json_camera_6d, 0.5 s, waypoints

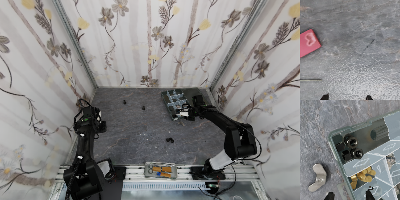R 255 113 925, -33 24 91, 10 -95 28, 30. L -321 188 806, -7 30 95, 98 -13 12, 40. Camera 884, 2 -63 -77
{"right": {"position": [0.255, 0.113, 0.925], "rotation": [-0.938, -0.182, -0.294, 0.096, -0.954, 0.284], "gripper": 0.030}, "left": {"position": [-0.321, 0.188, 0.806], "rotation": [-0.160, -0.944, 0.289, 0.985, -0.132, 0.115], "gripper": 0.040}}

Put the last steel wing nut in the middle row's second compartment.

{"right": {"position": [0.263, 0.166, 0.915], "rotation": [-0.947, -0.302, -0.107, 0.285, -0.947, 0.145], "gripper": 0.031}, "left": {"position": [-0.321, 0.188, 0.806], "rotation": [-0.160, -0.944, 0.289, 0.985, -0.132, 0.115], "gripper": 0.040}}
